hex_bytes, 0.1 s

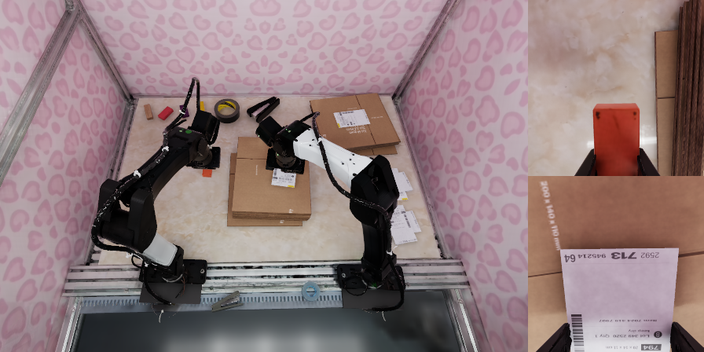R 84 833 485, 7 97 24, 99 -3 -16, 74. L -173 819 490, 1 95 32, 100 1 -4, 29. Camera 941, 1 88 48, 100 -1 0

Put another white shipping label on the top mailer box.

8017B380C80E80B7EE571800800800800800800DE7
